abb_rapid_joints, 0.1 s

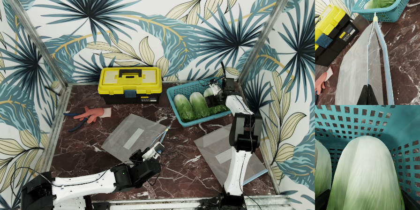R joints -8 129 101 -27 -7 -26, 567 -363 61, 56 4 -82, 29 -94 15, 94. L joints -72 77 45 -16 -47 0, 222 32 168, 83 -21 -52, -50 -69 -52, 1. Camera -97 2 996, 56 -2 -83, -3 -100 1
T_ROB_R: MoveAbsJ [-8.3,129.4,101.0,-26.9,-7.0,-25.8], vmax, fine, tool0;
T_ROB_R: g_MoveTo 94.4;
T_ROB_L: MoveAbsJ [-72.1,76.9,45.4,-15.9,-46.9,-0.4], vmax, fine, tool0;
T_ROB_L: g_MoveTo 1.4;

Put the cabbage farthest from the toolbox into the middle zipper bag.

T_ROB_R: MoveAbsJ [-8.9,130.1,99.2,-27.1,-7.4,-26.3], vmax, fine, tool0;
T_ROB_L: MoveAbsJ [-68.6,73.9,47.2,-19.5,-39.9,-5.0], vmax, fine, tool0;
T_ROB_L: g_MoveTo 0.0;
